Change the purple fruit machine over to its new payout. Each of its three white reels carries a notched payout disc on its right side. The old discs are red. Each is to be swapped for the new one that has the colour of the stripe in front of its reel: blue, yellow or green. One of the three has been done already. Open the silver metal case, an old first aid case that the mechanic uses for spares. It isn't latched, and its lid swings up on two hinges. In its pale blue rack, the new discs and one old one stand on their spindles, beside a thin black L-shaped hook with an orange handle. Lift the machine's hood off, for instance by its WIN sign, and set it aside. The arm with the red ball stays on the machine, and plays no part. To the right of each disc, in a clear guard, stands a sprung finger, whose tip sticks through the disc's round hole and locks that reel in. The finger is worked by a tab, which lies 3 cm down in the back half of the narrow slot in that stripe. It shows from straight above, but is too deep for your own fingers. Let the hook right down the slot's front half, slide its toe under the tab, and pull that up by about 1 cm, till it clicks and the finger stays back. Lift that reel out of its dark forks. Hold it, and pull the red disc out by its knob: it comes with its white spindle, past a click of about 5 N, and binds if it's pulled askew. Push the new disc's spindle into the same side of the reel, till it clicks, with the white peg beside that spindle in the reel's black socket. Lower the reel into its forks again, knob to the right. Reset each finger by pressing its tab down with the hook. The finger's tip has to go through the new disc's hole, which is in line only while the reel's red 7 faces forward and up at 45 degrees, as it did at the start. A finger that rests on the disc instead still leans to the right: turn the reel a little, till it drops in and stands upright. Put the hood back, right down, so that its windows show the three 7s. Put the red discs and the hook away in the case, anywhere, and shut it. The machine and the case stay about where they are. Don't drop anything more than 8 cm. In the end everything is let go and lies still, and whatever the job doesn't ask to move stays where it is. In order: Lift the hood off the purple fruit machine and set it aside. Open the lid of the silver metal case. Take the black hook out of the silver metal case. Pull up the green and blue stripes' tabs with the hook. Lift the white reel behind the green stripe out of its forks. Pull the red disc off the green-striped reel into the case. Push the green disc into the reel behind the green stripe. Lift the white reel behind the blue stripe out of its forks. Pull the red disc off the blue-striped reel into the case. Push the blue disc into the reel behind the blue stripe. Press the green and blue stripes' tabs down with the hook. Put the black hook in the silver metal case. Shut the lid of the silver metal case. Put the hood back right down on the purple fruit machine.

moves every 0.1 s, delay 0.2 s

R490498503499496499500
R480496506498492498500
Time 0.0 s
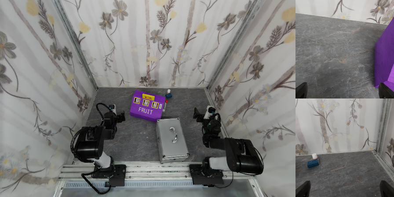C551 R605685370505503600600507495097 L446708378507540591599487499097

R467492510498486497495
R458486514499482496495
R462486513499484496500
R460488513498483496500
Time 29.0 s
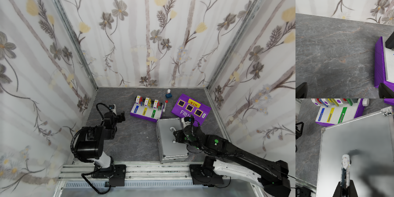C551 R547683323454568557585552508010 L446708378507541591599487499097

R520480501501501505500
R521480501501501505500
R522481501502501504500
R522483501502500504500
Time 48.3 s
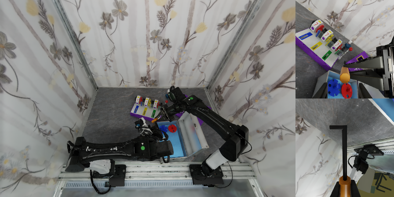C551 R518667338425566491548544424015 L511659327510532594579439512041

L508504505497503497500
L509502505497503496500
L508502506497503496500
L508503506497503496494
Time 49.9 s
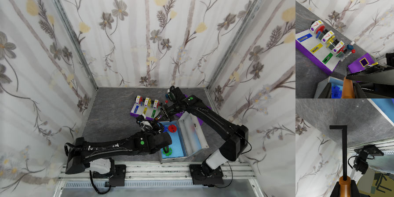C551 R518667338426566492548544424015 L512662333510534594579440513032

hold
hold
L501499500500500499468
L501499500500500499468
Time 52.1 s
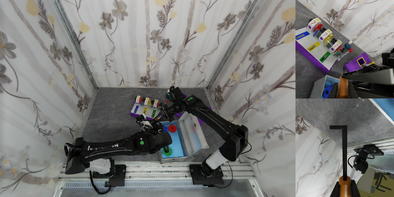C551 R517667338425566491548544424015 L513661333512533593577437513015

L499502500
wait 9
R501501500501500500523
R501500500501500500523
R500500500501500500518
R498502498 L507491502501500494490
R497503497 L509488502501500492490
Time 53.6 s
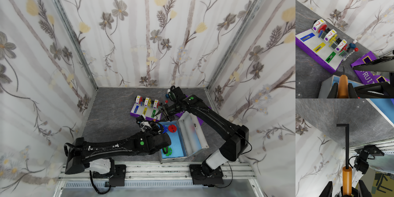C551 R518667339425566493547545424037 L510665333509536593582445514015

R497503498 L509488502501500492490
R498503499 L508489502501500492490
R508495500 L506492501501500494490
R517486501 L504497501500500496490
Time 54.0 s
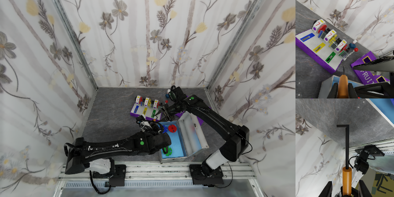C551 R518667339425566493547545424037 L511663333510535593581443513015

R523481499505496498500 L502501507498502501490
R526475496510492497500 L502505512496505504490
R521479490516486496500 L502511521492510510490
R518487487518484494500 L505517525489516514490
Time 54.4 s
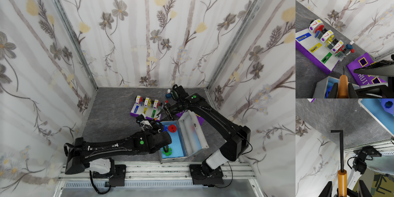C551 R523664339427568493550546427037 L511662335510534593579440514015

R515495488519483493500 L507521527487520517490
R513498490520483492500 L510523526486523518490
R512497492522483493500 L513524524485525518490
R510495492523482493500 L516524525484526518490
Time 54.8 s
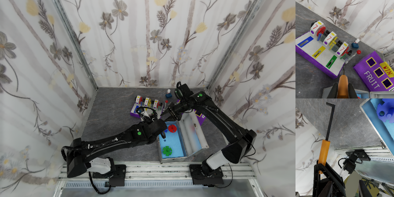C551 R529662336432573495562554444037 L509665346512545588587453512015

R510494492523482493500 L517522525485527517490
R510496494523482492500 L516521524485527517490
R510498496522482492500 L514523522484527518490
R510499496522482492500 L513524522484526518490
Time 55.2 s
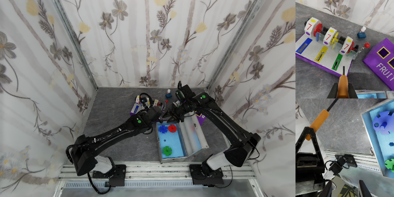C551 R531661334437578500573559465037 L510670357517558580595468504015

R510499497522482492500 L511524521484526518490
R510500497522482492500 L508525519483525518490
R507502498516487494500 L507520508487520513490
R507503500515487493500 L506519503488517510490
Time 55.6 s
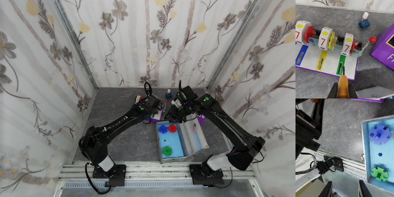C551 R534660332442581508581558495037 L512676370519572567598486487015

R506502501517486493500 L505519500488515509490
R506502501519484492500 L506519502490512508490
R507501501521483493500 L505522502491509506490
R504499503516488495500 L503520495492507504490
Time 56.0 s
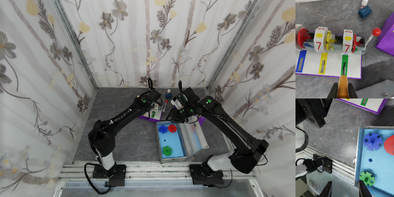C551 R537661331447584512584551515037 L513679374519579559597494476015

R504499506517488495500 L504513494494505502490
R502499507518486495500 L504506495496504500490
R503500508521484494500 L504504496496503499490
R503498509522483494500 L504504496496503499490
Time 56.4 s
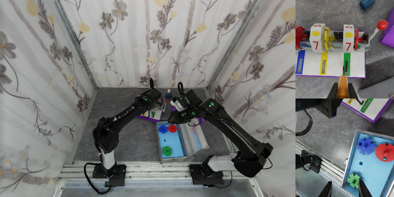C551 R539661331450584518584543534037 L513683374517582555596498473015

R503497510523482494500 L503505495496503499490
R503497511524482494500 L503505496497502500490
R502498512523482493494 L502504497
R501497512523482494494 L501503498
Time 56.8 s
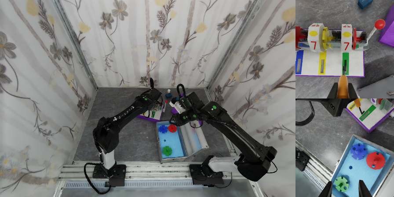C551 R541661332451584525579531552037 L514683373519583553596497471015

R499496512520484495494
R498496511517487496500
R497495509512492498500
R496496508508495500500
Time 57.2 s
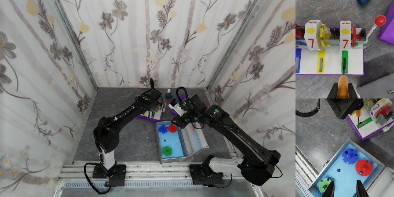C551 R543662334452581533570512571030 L514684373519584551596496471015

R496497506505498501500
R496497505503499501500
R496497505
R496496504
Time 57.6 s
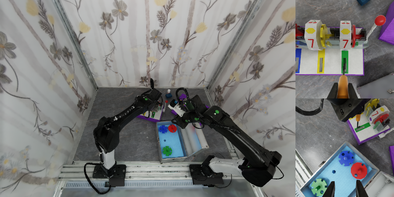C551 R543662335452581535567507574030 L514684373519584551596496471015

R496497504
R497498503
R497498502
R498499501
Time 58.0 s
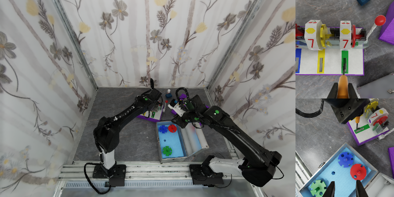C551 R543661335452580536567507574030 L514684373519584551596496471015

hold
hold
hold
L501502501
L503504502500500500490
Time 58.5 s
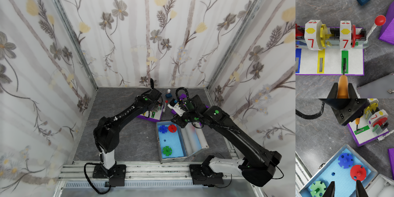C551 R542661336451579536566507574030 L514684373519584551596496471015

L503505503
L504508504499500501490
L504510505
L504511504
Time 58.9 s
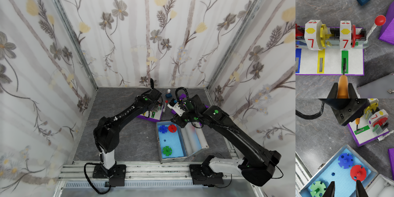C551 R542661336451579536566507574030 L514684373519584551596496471015

L503513503498500502490
L503513503
L503513503
L503513502498500502490
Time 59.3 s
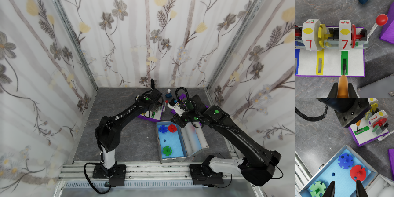C551 R542661336451579537566507574030 L515687374518585550596497471015

L502513501
L502513500498500502490
L501514499497501502490
L501516498497501503490
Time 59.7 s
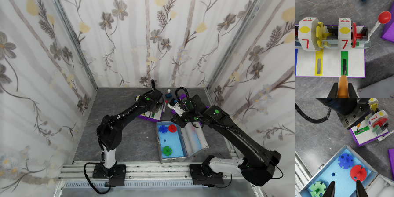C551 R542661336451579537566507574030 L515688374517585549596498471015

L501517498497501503490
L501517498497501503490
L501517499497500503490
L501518499497500503490
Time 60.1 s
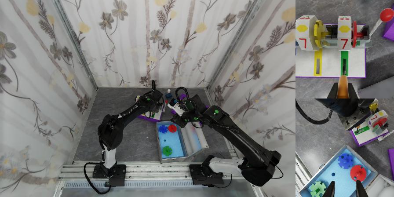C551 R542661336451579537566507574030 L515690374517586548596498471015

L501518499497500503490
L501517500497500503490
L501516500497500503490
L502516501497500503490
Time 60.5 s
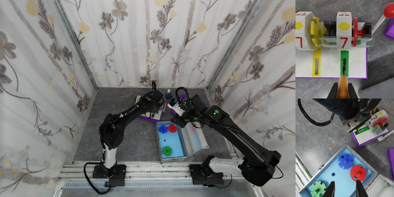C551 R542661336451579537567507574030 L515693374515587546596499471015

L502515501498500503490
L502513501498500502490
L502510503500500502490
L503507506501499501490
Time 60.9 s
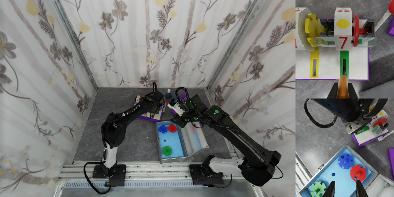C551 R542661336451579537567507574030 L516696375514588545596500471015

L503506505
L503504507503499501490
L503502508504499500490
L503502508504499500490
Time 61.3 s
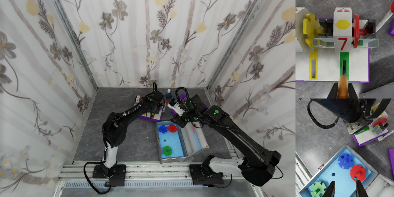C551 R542661336451579537567507574030 L516697376514588545596500471015

L503502508504499500490
L503502508504499500490
L503502508504499500490
L503502508504499500490
L503502508504499500490
L503501508504499500490
L501500504
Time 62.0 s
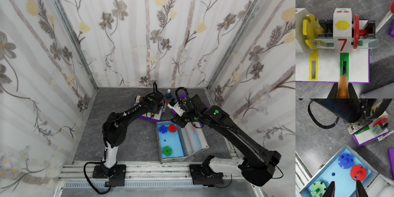C551 R542661336451579536567507574030 L517697377513587547596501471015

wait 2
L499497500
L499494499501500499490
L498492499
L498489498502500498490
L497487498502500498490
L497484497502500497490
L497483497502500497490
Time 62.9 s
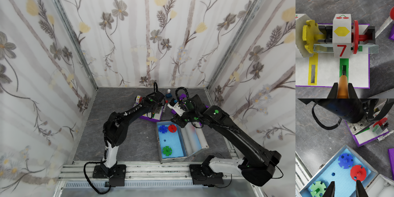C551 R542661336451579536567507574030 L517698377513587548596501471015

L498483497502500498490
L498483497502500498490
L498483497502500498490
L497483498502500498490
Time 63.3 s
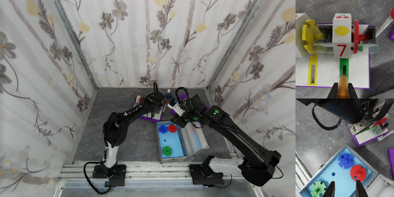C551 R542661336451579536567507574030 L517698377513586548596501471015

L497483498502500498490
L498485498
L499488497
L499491498
L499494499
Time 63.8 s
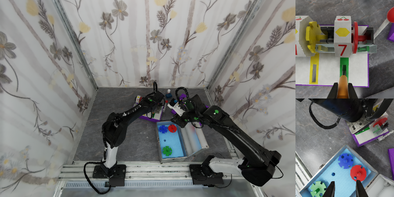C551 R542661336451579536567507574030 L517696377514586549596501471015

L500496499
L500496499
L500498499
L501500500
L501503500499500500490
L501505501
L501505501
L502504501
L502505500
L502505500
L501506498497501501490
L499508495496501501490
L499509492494501502490
L498511489493502502490
L498511489493502502490
L497512487491502503490
L496514484490502503490
L496514485490502503490
L497514486491502503490
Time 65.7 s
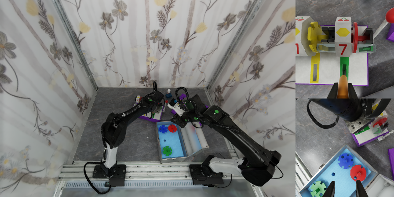C551 R542661336451579536567507574030 L517695376514586549596501471015

L497514488491502503490
L498513490493501502490
L499512493494501502490
L499512493494501502490
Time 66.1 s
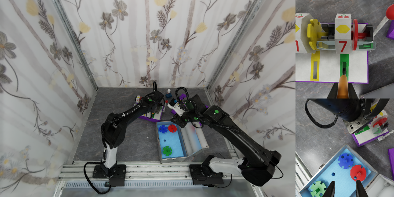C551 R542661336451579536567507574030 L516695376514587548596501471015

L499512493494501502490
L499512493494501502490
L499512493494501502490
L499512493494501502490
L499512493494501502490
L500512494495501502490
L500511495496501501490
L501511497497501501490
